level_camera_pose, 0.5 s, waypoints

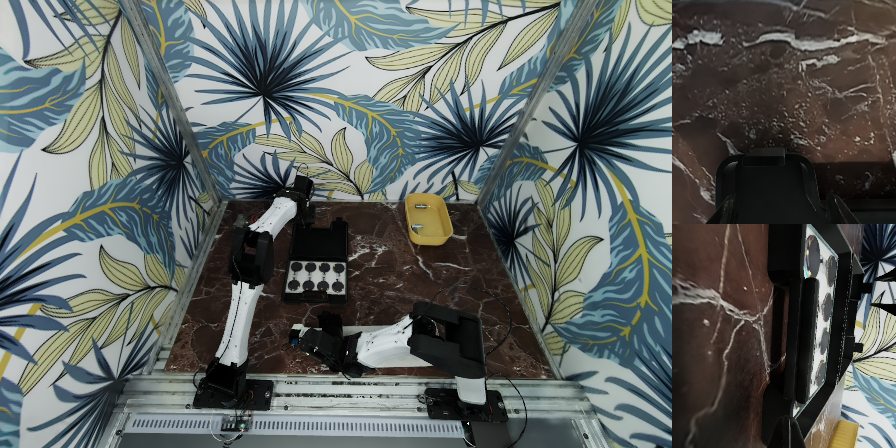R -27 820 360, -21 47 86, -4 -88 48, 0. L -118 801 737, 3 87 49, 100 0 -6, 49. Camera 870, 0 75 66, 100 -1 0
R493705340479547586496412548000 L470700434503587549600500494049

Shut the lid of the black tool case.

R490702341477544587501411545000 L469699435501586551600501496049
